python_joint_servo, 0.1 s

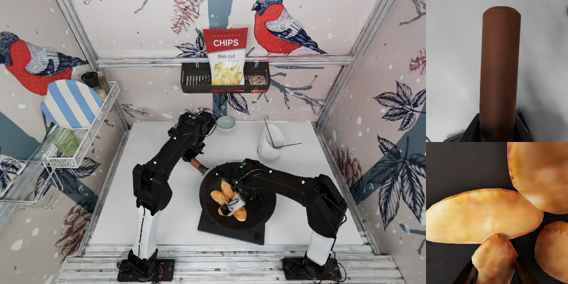R joints 49 106 81 -75 9 -64, 212 -96 84, -3 -22 -97, 91 40 -11, 40. L joints -28 122 126 -91 -20 -81, 391 162 182, 19 29 -94, 80 -60 -2, 31. Camera -119 51 884, 64 0 -77, -1 -100 -1
right.servo_j([0.863, 1.846, 1.408, -1.310, 0.149, -1.117])
right.gripper.move(0.040)
left.servo_j([-0.491, 2.133, 2.208, -1.594, -0.356, -1.408])
left.gripper.move(0.031)

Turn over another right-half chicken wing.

right.servo_j([0.861, 1.839, 1.386, -1.317, 0.154, -1.110])
right.gripper.move(0.028)
left.gripper.move(0.025)
